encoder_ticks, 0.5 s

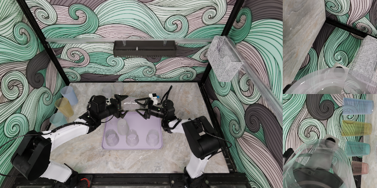R joints 22 101 42 59 -48 88, 355 -30 201, 35 94 0, 4 -1 -100, 96. L joints -29 86 49 20 19 -104, 364 30 213, 62 -74 -28, 42 1 91, 83. Camera -129 -58 877, 65 0 -76, 0 -100 -1
2294,3194,2522,2717,1502,3050,96,1717,3021,2600,2274,2268,870,83

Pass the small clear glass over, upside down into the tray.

2305,3201,2539,2739,1518,3045,97,1719,3024,2601,2272,2267,871,67
